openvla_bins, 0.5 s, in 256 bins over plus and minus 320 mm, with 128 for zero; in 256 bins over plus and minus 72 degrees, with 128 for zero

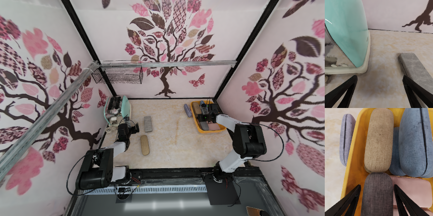R 359 87 874, -7 11 99, 99 -11 8, 72. L -262 144 815, -3 -38 93, 100 -8 0, 94. Camera 801, -1 -64 -77

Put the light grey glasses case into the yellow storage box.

120 110 103 128 128 128 197 114 139 88 87 121 113 254
